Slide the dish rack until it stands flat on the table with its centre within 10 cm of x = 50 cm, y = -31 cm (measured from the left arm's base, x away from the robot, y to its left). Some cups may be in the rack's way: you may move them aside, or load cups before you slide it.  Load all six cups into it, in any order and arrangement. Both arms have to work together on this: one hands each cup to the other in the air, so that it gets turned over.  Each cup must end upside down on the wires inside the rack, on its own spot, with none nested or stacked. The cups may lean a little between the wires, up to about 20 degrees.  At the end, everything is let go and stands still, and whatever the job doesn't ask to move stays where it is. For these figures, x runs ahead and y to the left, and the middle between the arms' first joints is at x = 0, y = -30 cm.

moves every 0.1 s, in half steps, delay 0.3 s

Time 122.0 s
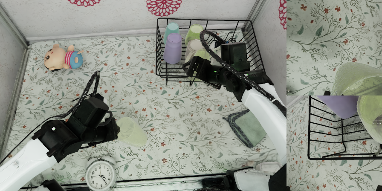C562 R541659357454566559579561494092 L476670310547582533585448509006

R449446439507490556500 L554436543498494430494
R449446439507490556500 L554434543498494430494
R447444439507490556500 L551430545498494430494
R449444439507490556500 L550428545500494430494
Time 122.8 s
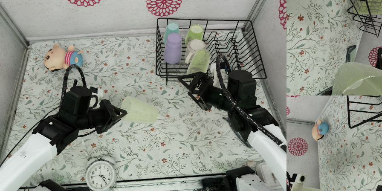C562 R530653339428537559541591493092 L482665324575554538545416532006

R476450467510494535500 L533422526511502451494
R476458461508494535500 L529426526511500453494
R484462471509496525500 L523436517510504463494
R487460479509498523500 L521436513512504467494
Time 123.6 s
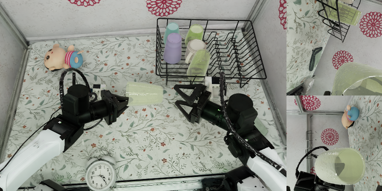C562 R522647329418514556513599494092 L487660333584531545513409540006

R495470484509500517500 L516442507514504473494
R495472486509500517500 L514444507515506475494
R497476488509500513500 L512450503515506479494
R500476494510502509500 L512452499515508483494
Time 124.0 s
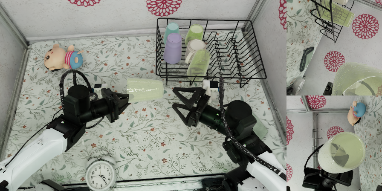C562 R521646326418508556506600494092 L488659335585526547504409542006

R502476496510502505500 L510454495517508485494
R502478496510500505500 L510454495517508487494
R502480494510500503500 L510458493517508489494
R500480494510500503500 L510460493515508489494
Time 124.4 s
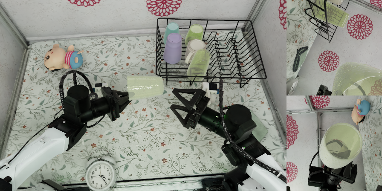C562 R520646325418505556502600494092 L488657336585522548500409542006

R500484494508500502500 L508462494515508491494
R500490498506500500500 L506468494512506493494
R500496500 L504476496510504495494
L502484498506502496494
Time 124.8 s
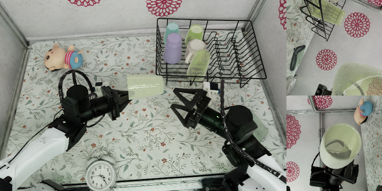C562 R520644324418502557500600496092 L489655336586519547498408540006

L500490500
L500496500
hold
hold
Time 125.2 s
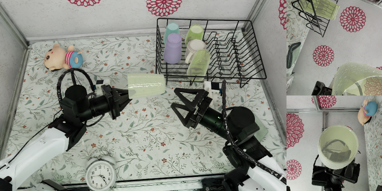C562 R520642324418501557500600499092 L490652335588515545497407536006

hold
R483498525
R467496548
R459490560
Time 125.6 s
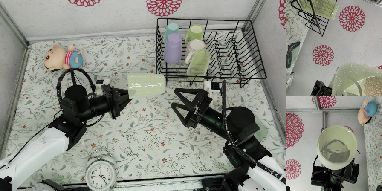C562 R520642324418501557500600499092 L490652335588515545497407536006

R457474554506500504500
R460460540514500509500
R462452528517500511500
R467460522514500509500
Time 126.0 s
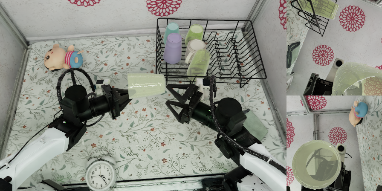C562 R515650332418510556505599490092 L490652335588515545497407536006

R473466520510500507500
R479470519508502506500
R481472517508502506500
R483476515506500504500
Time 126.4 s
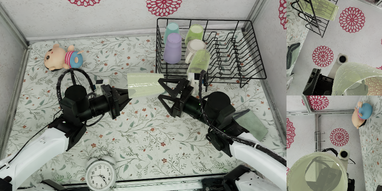C562 R509648336417506556503600495093 L489653336587515546496407537006

R483478515506500504500
R481478515
R483480511
R490480507 L500496498
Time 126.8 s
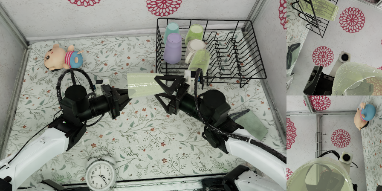C562 R507647338418504556502600496093 L489653336587515546496407537006

R494480506
R496482504
R496482504
R496484504
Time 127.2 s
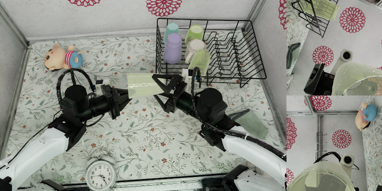C562 R506647339418503556502600497093 L489653335587515546497407537006

R496486504
R498492502
hold
hold
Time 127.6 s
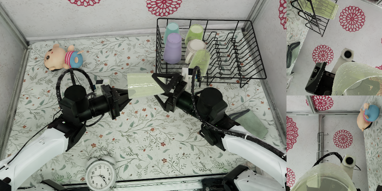C562 R505645339417502556501600498093 L489652335588515546497407537006

hold
R500500500498500500460
R500500500498500500460
R500500500498500500471
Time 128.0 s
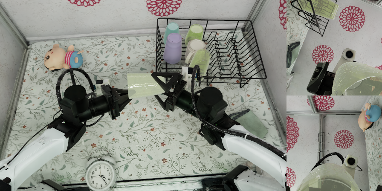C562 R505645339417502556501600499093 L489652335588515546497407537006

R500506500496500500479
R500504500496500500479
R500506500496500500479
R500504500 L500498502502500500530
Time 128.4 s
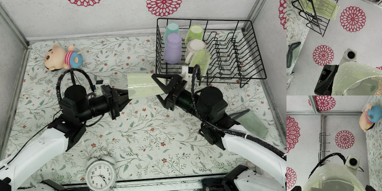C562 R505644339418501557501600499069 L489653335588515546497407537006

R500504500 L500498502502500500530
L500500502502500500522
R500492498 L500504500
R500488498506500502490 L500508500
R500488498506500502490 L500508500
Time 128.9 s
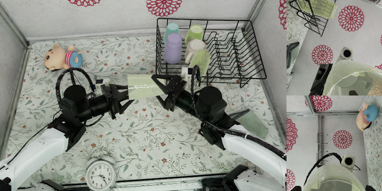C562 R505646339418504557502600495069 L489651335588513546496406535035

R514488505506500500490 L480506495
R530490508506500496490 L463506490498500506500
R537492522507498486490 L460510498501498514500
R540496534505498474490 L468516504505498520500
R530506544504496462490 L481528511504500526500
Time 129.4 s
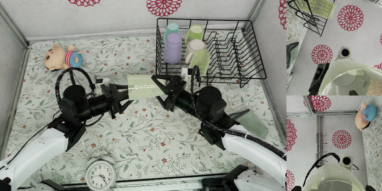C562 R506646340418504557502600495069 L488651335588513546496406534035

R523516547501494454490 L489528519504500530500
R521532553497494448490 L496526532508500533500
R525546558493496442490 L502534542508498537500
R527550558493496440490 L509546553506494538500
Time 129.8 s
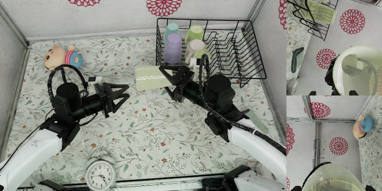C562 R513641350421512560516599501069 L484650337586519548506404528035

R529550556494496438490 L515550555506494540500
R533548556494496438490 L517548557508494541500
R537548558494498438490 L521546555510494543500
R541546558494500438490 L519544555512494543500
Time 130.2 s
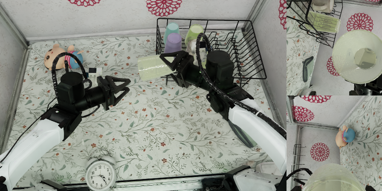C562 R515642360426530560538593501069 L485652344582528551519404522035

R543546559492500435490 L517544557512492543500
R545546557492500435490 L517546557510492543500
R547544557492502435490 L515546557510492543500
R549550551492502437490 L517546557510494543500
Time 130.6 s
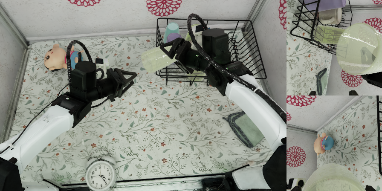C562 R518644371437548561561579501069 L490655353575538554536408515035

R547554547490502437490 L515546557510494543500
R546562537490502437490 L515546557510494543500
R542568530490504435490 L515546555510492543500
R535580516492504435490 L513546555510492543500
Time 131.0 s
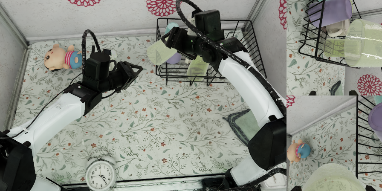C562 R522646383453563562581559501069 L494659362567546559551415508035

R529586510492502435490 L513548555510492543500
R524596501491502439490 L513548555512494543500
R526598501493504442490 L513548555511494545500
R526598501495504450490 L511546551510494543500
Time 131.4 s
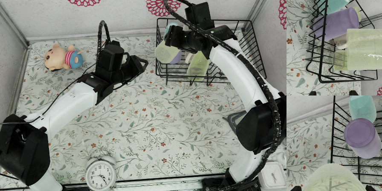C562 R526654388473574562594535500069 L498662371558552563565424502035

R526600499497504456490 L507544546508492541500
R526594499496504464490 L502540536504492534500
R522582501496504474490 L498538528502494530500
R520566503497504484490 L497538520501494526500
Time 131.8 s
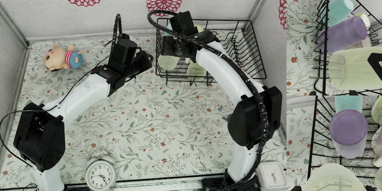C562 R526665389491578562599512500069 L502665380548555569577436497035

R516556501499502488490 L497536516499496522500
R514554499497502490490 L499536512499496520500
R512552497496502492490 L499534510497496516500
R512550497494502492490 L500532508497496516500
